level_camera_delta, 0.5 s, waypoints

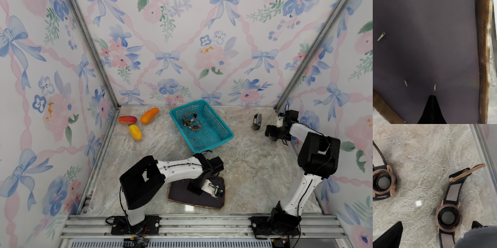R 555 820 603, 12 87 48, 97 0 -24, 90. L 69 824 276, -1 100 0, -44 0 -90, 0. Camera 871, 2 77 63, 100 -2 0

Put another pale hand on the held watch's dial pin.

R513516505500515500486 L499511499500503500519
